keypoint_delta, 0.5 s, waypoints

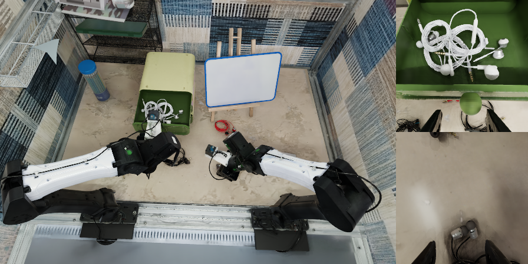R 103 872 320, -40 90 18, 43 1 90, 54. L -127 715 378, 2 61 79, 100 3 -5, 44. Camera 907, 1 88 48, 100 -1 0

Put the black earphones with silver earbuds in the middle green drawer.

R494528505498498509494497501 L511502577501499497510503498
